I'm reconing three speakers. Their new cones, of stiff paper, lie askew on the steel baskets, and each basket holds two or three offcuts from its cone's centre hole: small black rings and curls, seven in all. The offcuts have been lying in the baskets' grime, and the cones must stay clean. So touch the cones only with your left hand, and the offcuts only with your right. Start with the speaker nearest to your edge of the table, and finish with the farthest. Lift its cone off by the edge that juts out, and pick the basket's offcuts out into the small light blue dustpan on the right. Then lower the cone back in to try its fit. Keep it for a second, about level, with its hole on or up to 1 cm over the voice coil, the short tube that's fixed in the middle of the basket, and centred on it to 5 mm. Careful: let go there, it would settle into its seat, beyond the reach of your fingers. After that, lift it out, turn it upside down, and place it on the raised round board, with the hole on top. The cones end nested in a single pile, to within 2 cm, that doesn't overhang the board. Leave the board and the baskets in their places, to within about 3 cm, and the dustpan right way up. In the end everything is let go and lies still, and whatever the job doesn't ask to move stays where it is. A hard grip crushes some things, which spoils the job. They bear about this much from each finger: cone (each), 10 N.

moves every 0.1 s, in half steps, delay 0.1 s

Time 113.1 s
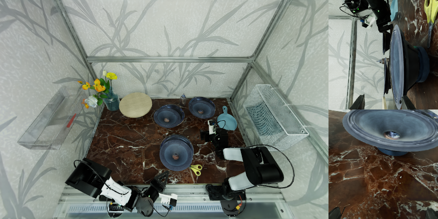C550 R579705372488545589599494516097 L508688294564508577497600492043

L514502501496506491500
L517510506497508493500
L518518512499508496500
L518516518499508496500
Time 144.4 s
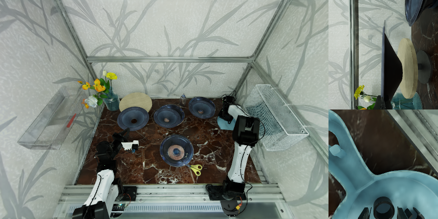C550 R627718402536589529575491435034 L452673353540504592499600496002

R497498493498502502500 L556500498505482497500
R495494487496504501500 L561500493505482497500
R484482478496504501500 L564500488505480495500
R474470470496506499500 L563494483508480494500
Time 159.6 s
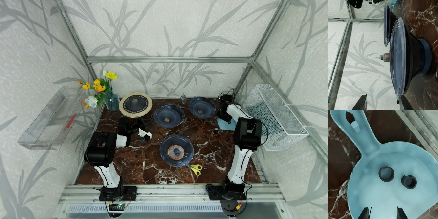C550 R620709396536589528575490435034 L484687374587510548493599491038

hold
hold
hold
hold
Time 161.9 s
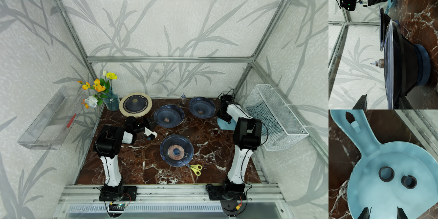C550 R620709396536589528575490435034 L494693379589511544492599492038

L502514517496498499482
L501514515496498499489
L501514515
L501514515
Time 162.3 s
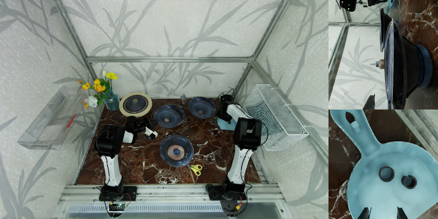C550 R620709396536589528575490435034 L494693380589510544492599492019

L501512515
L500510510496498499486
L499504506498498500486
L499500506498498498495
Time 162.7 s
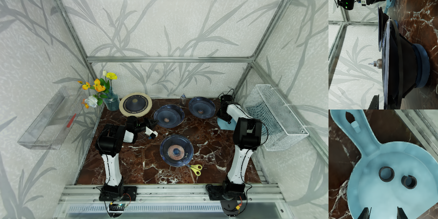C550 R620709396536589528575490435034 L494695381589511544493599490002

L499500504
hold
hold
hold
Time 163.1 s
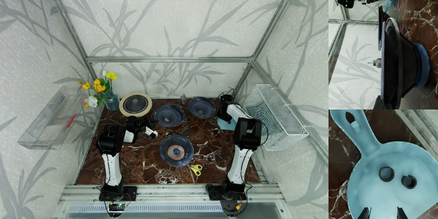C550 R620709396536589528575490435034 L494695382589511545493599489002

hold
hold
hold
hold
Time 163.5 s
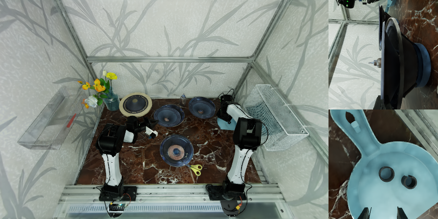C550 R620709396536589528575490435034 L494695382589510545494599490002

R489496493500496500500 L498496500496498501500
R476492487502490502500 L498494502491496502500
R447484453495480503500 L483466504491482502500
R422466425493470505500 L469434510496470501500
R393442410495460503500 L429410496504440499500
R376432403493452503500 L397408485511418498500
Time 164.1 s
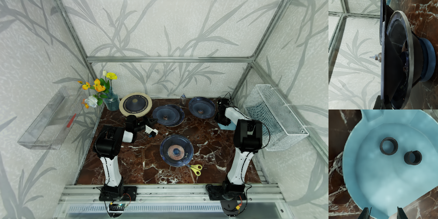C550 R610710385532591526582486445034 L491687383582511555495599489002

R364436412491446502500 L366448460504398501500
R357446423487442501500 L349472452499388504500
R351454450485440501500 L342486444499384506500
R347460470485438501500 L348490439498388508500
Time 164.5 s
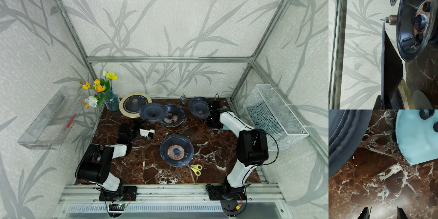C550 R586701374524592531595485473034 L472680373547511588498599489002

R346458500489440504500 L352490438500392508500
R346454529493442505500 L352492436500392508500
R344464547494444507500 L374492441500408508500
R340474548494444507500 L394490443501422506500
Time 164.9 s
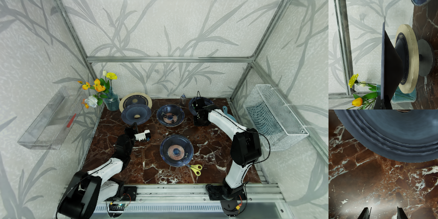C550 R560694378512593535599486504034 L455675364502507600500600493002

R332474546503438515505 L427492459501448504500
R322470546513430523505 L458492470502470502500
R349476526516432528500 L475502482500484502500
R371482516518436529500 L487506487500492502500
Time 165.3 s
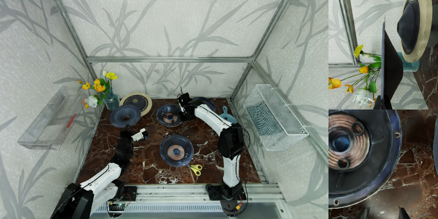C550 R533690385492592540594493535038 L447672360482505598500600495002

R425492504512456521500 L492506490
R466504495506474512500 L494506490
R485504493501486506500 L496504491
R491492496503492507500 L496504491
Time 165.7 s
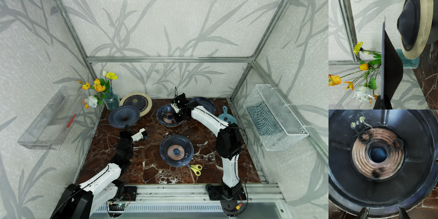C550 R526693384482590539587497549038 L446672360481505598500600495002

R489478502506494508500 L497502493
R491480502506496508500
R491478502505496507500
R491476502505496507500
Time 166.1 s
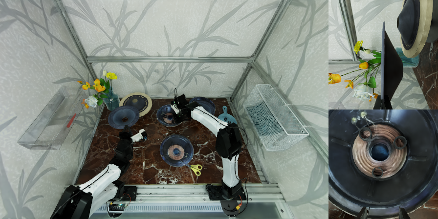C550 R526694384481590539587497550038 L446672359480505598500600495002

R493476503505496507500
R495476503505498505500
R497480503505500505500
R500490502
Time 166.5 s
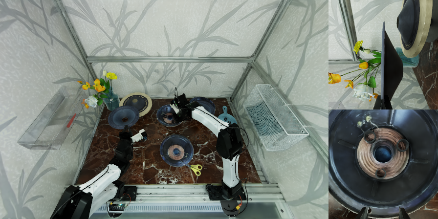C550 R525691384478589540586499551038 L446672359480505598500600495002

hold
R500506500
R500508498
R502508498
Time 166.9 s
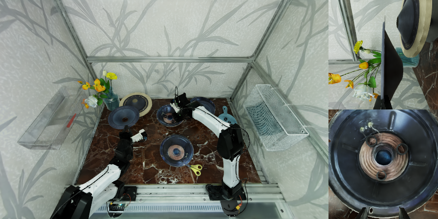C550 R524690385477588541586499551038 L446672359480505598499600495002

R502508498
R502508498
R500506498
R502504500
R502504500
R502504500
R500504500
R500504500
hold
R500504500
hold
R506514493491506494500
R513524489482510488500
R508538492473514484500
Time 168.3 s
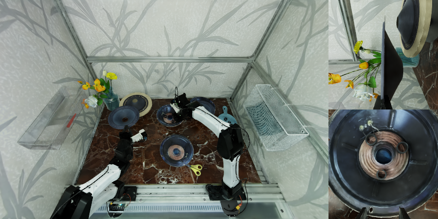C550 R525691384478590539587500550038 L446672359480505598499600495002

R500548498467516480500
R490558510469516481500
R480564514473512484500
R478558518484506490500
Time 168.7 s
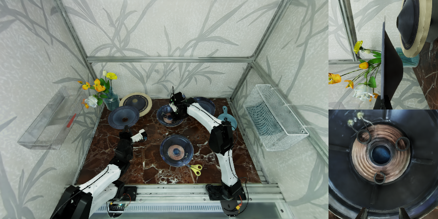C550 R522698388486595529590500543038 L446672359480505598499600495002

R477550521493502494500
R488538508495500495500
R494526501497500495500
R497516495
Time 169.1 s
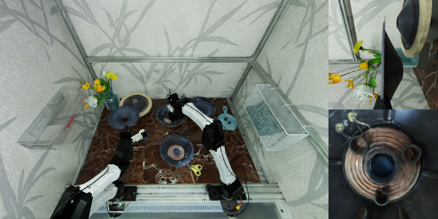C550 R520704391488596526591500542038 L446672359480505598499600495002

R497512495
R497512495
R497512495
R497512495
R497512495
R499512496
R500512498
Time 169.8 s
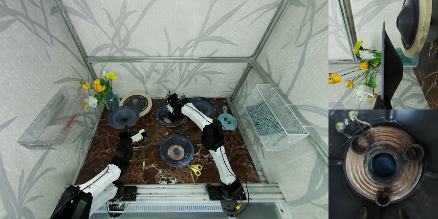C550 R520705390488596526590500543038 L446672359480505598499600495002

R502510498
R502506500
hold
hold
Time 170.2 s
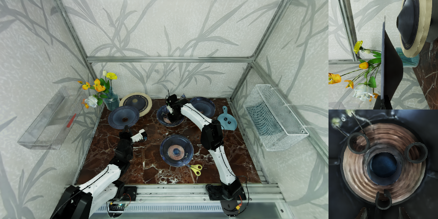C550 R520706390489596525590499543038 L446672359480505598499600495002

R500496500
R500494500
R500494502
R500494502
R500494502
R500496502
hold
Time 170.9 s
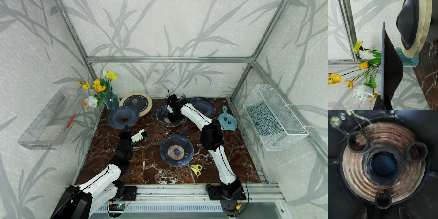C550 R520706390489596525590499543038 L446672359480505598499600495002

hold
R499498504
R496500509503500503500
R495508511
R497518512
R499528514
R499540512
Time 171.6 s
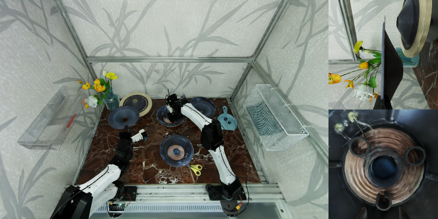C550 R519705391488596527590499543038 L446672359480505598499600495002

R503542507498500500500
R506542499495500497500
R507534497495500497500
R507528497
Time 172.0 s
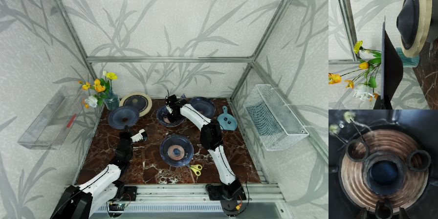C550 R519709392489596526590499543038 L446672359480505598499600495002

R504522499496500499495
R504518499498500500495
R504518499498500500492
R504518499498500500492
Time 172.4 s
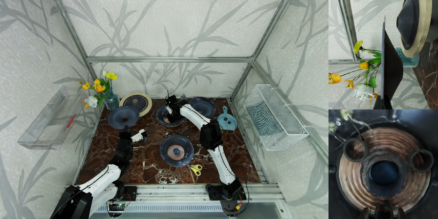C550 R519710392489596526590499543032 L446672359480505598499600495002

R504514499498500500492
R502508500498500500492
R502504500498500500492
R502504500498500500492
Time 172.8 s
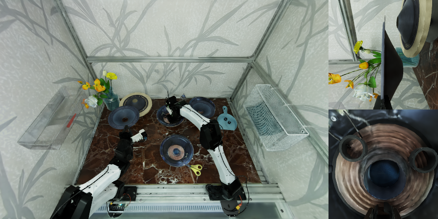C550 R519711391489596525590499543020 L446672359480505598499600495002

R502504500498500500492
R502502500500500500495
R502502500500500500495
R502504500498500500506
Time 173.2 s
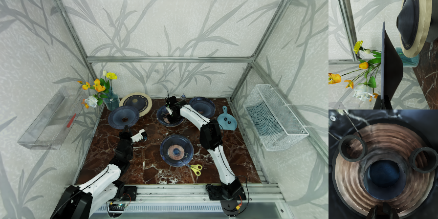C550 R519711391489596525590499543019 L446672359480505598499600495002

hold
hold
hold
hold
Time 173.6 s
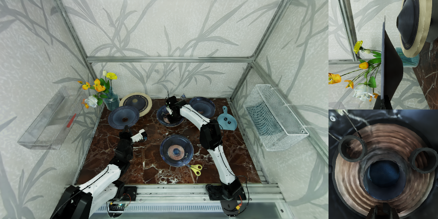C550 R519711391489596525590500543019 L446672359480505598499600495002

hold
R506498493497500497500
R509496488495500495500
R511478486495500495500
R512462482495500495500
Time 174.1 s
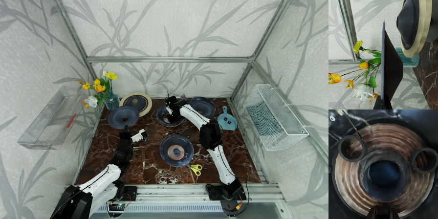C550 R519711391489597524591499543019 L446672359480505598499600495002

R514430483500502498500
R513402487508504502500
R536386484516512503500
R559366483521520505500
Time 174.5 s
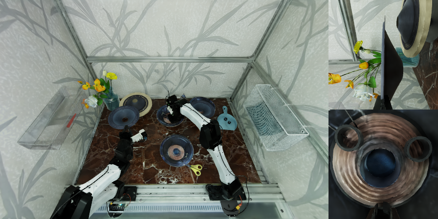C550 R522708389492598520591499542019 L446672359480505598499600495002

R605372472520532500500
R634392470517540496500
R657434465513548489500
R666462465510552484500
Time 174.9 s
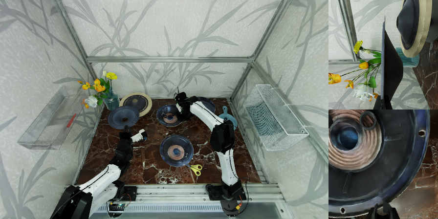C550 R542696384499597524597495525019 L446672359480505598499600495002

R665476469510554482500
R665478475515556481500
R667480486519560480500
R671482489520562476500
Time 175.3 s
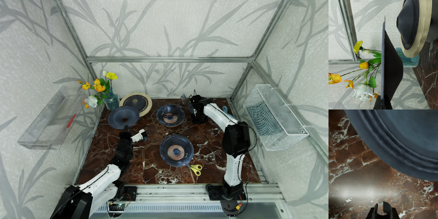C550 R570700378516597519599484497019 L446672359480505598499600495002

R670486499523562472500
R673490506526564467500
R667492515527564461500
R663496522526562457500
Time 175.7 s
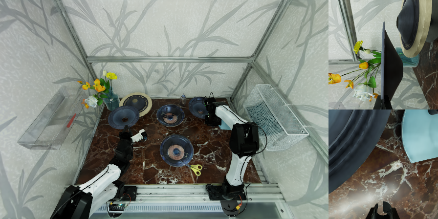C550 R598704377535593514589472464019 L446672359480505598499600495002

R641512529517550461500
R620530531507536467500
R591530535502520484500
R570520536498508500500
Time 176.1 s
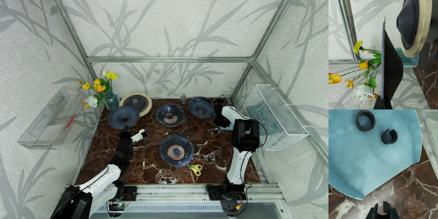C550 R620714380550587504574460446019 L446672359480505598499600495002

R563506539503502507500
R557502539506498510500
R543502528505498507500
R529500525505498503500
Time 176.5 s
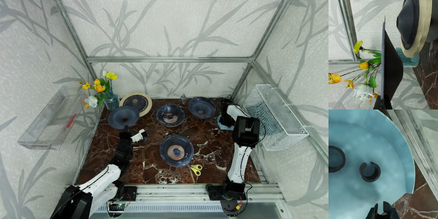C550 R630717384547588502573462443019 L446672359480505598499600495002

R513496517
R502490509504498499500
R496486507
R492486506
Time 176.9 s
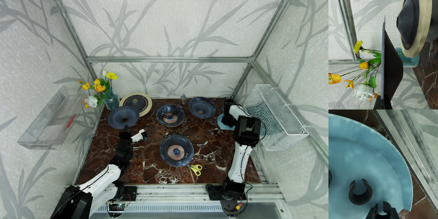C550 R633719385546589502573463443019 L446672359480505598499600495002

R492486506
R492486506
R492486506
R493486505
R497486505
R497486503
R497486503
R498486502
R498488502
R498488502
R498488502
R498488502
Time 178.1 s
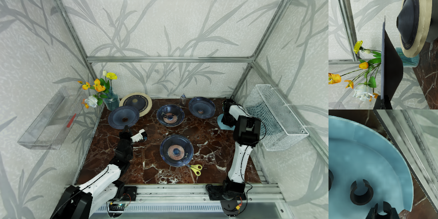C550 R632718385546589502573463443019 L446672359480505598499600495002

R500492500
R500496498
hold
hold
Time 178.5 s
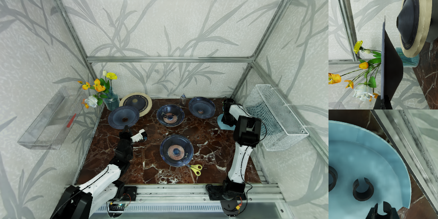C550 R632717386546588503573464443019 L446672359480505598499600495002

hold
hold
R502500498500500500514
R502500500500500500511
R500500500500500500506
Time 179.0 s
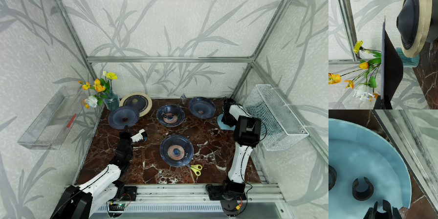C550 R632717385546589503574463443031 L446672359480505598499600495002

hold
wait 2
R497496493498504500500
R492492488496506499500
R473480484496506499500
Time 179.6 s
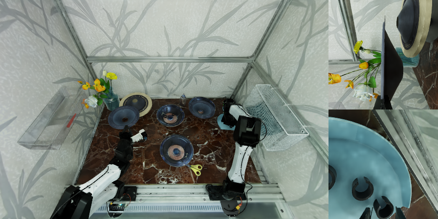C550 R632717384546589502573463443030 L446672359480505598499600495002

R457468482496508499500
R427452486506508501500
R408444488512508503500
R392436480523506507500
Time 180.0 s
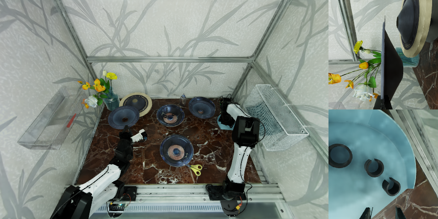C550 R622712384546589504574465442030 L446672359480505598499600495002

R380438469528504510500
R367442454532500513506
R359442454534498514506
R349450468534492512508
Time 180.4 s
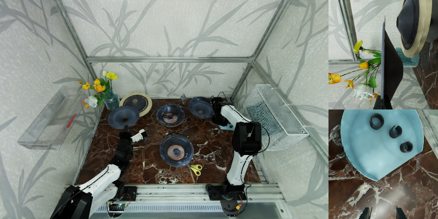C550 R601700376543589518577475442035 L446672359480505598499600495002

R345456486532490511500
R344466512530490511500
R346472529528490510500
R349474550528494510500
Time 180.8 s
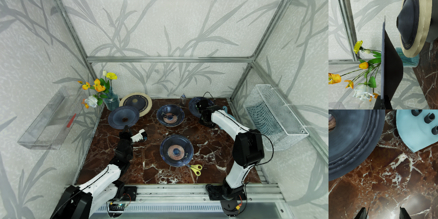C550 R574693374534587536585488449039 L446672359480505598499600495002

R350474573530496511500
R354494586527500508500
R358510587523504507500
R360520587521506507500
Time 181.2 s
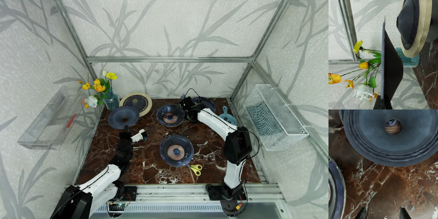C550 R548687385525582551589501454039 L446672359480505598499600495002

R360524586519506508500
R379540573513504507500
R398554563507504506500
R438578548496502499500
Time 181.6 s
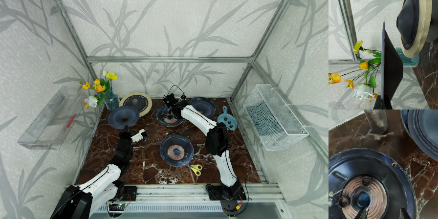C550 R523690399518578560589513457039 L446672359480505598499600495002

R464592541489500493500
R492598527486502491500
R503594521484502490500
R507576516488502491500
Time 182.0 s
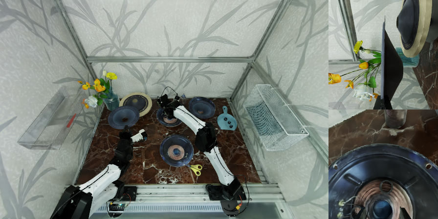C550 R519700403520580557590509456039 L446672359480505598499600495002

R506556520495504497500
R507542514497502497500
R508536510
R506534510
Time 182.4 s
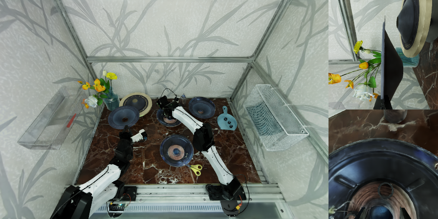C550 R520702404521580556589508456039 L446672359480505598499600495002

R506536508
R506534508
R506534508
R506530508
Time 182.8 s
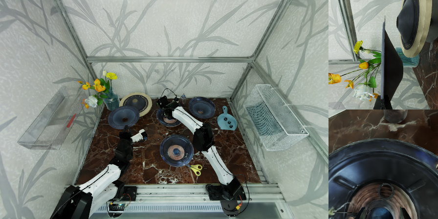C550 R520703405521580557589508456039 L446672359480505598499600495002

R503528505
R500520502
R498506500
R496492501
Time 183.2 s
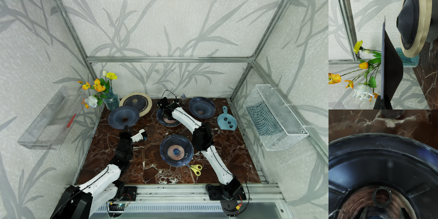C550 R521708405522581554589505455039 L446672359480505598499600495002

R496488501
R498490502
R498490502
R498490502
R498490502
R498492500
R498494500
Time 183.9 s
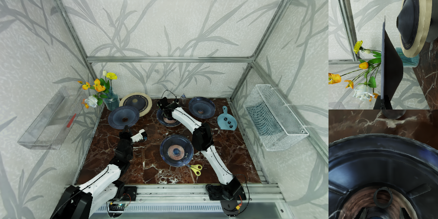C550 R521707406522581555589506455039 L446672359480505598499600495002

R498494500
R500494500
R500496498
hold
hold
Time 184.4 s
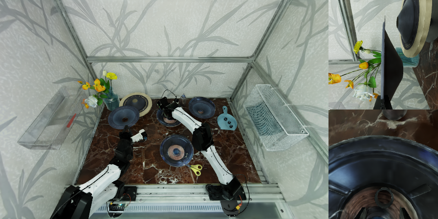C550 R520706406522580556589507455039 L446672359480505598499600495002

R502500500
R502500500498500500500
R500504508
R498508516500498502500
R504528519
R511556515495500497500
R514562511493500494500
